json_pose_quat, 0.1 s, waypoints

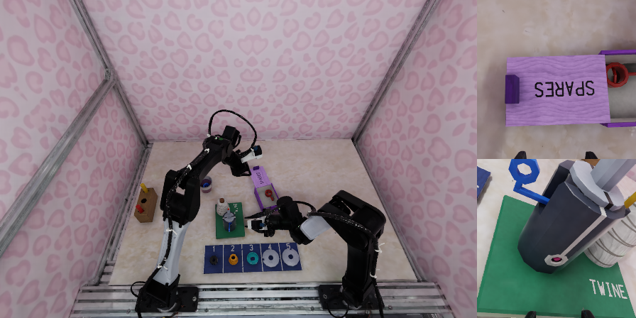R 257 26 42, 18 90 -39, 88 3 48, 29. L 462 23 113, 12 -55 -82, -97 -23 1, 39. Camera -115 61 884, 64 0 -77, -1 -100 -1
{"right": {"position": [0.257, 0.026, 0.042], "rotation": [0.221, -0.479, -0.683, -0.505], "gripper": 0.029}, "left": {"position": [0.462, 0.023, 0.113], "rotation": [0.189, 0.751, -0.590, 0.229], "gripper": 0.039}}

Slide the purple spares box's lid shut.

{"right": {"position": [0.258, 0.026, 0.042], "rotation": [0.220, -0.482, -0.681, -0.505], "gripper": 0.030}, "left": {"position": [0.502, 0.006, 0.110], "rotation": [0.222, 0.737, -0.569, 0.290], "gripper": 0.040}}
